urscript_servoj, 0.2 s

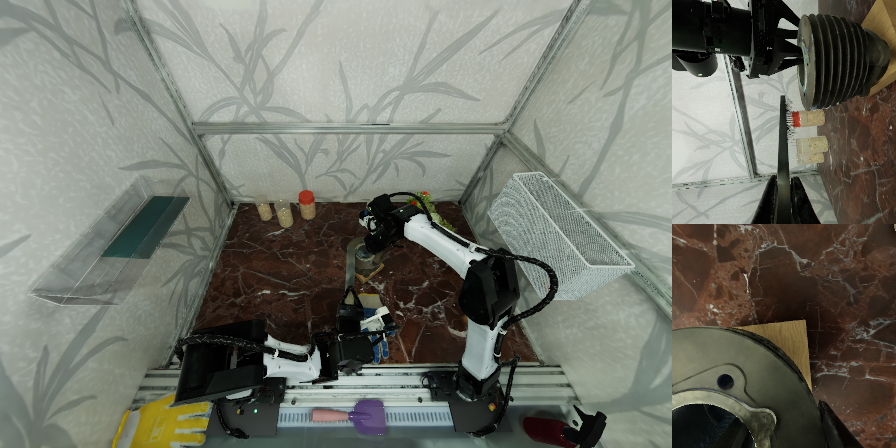R joints 30 115 99 -56 -2 -3, 402 -77 126, 26 18 -95, 53 -85 -1, 43. L joints -79 94 32 52 -78 84, 211 20 178, 100 -6 -6, -5 7 -100, 8. Camera -50 61 798, 64 0 -77, -1 -100 0
servoj([0.5174, 2.0113, 1.7365, -0.9722, -0.0302, -0.0548]) # right
rq_move(139) # right
servoj([-1.3847, 1.6347, 0.5512, 0.9048, -1.3664, 1.4646]) # left
rq_move(234) # left

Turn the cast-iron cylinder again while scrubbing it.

servoj([0.4837, 2.0879, 1.8197, -1.0088, -0.1129, -0.3224]) # right
rq_move(255) # right
rq_move(255) # left
